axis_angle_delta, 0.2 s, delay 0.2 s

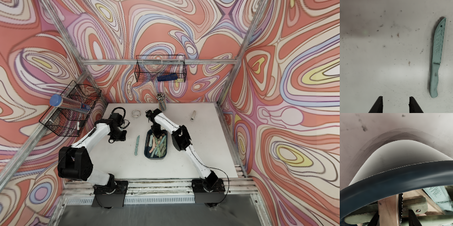R 346 32 40, -15 6 -99, -88 -45 11, 30. L 288 274 110, 13 0 -99, -1 -100 0, 29. Camera -120 -68 896, 64 0 -77, -1 -100 -1

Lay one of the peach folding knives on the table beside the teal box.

right position: 0.0 0.1 0.1; rotation: 0.84 0.49 0.21 0.9; gripper: 0.0
left position: 0.0 0.0 0.0; gripper: 2.8
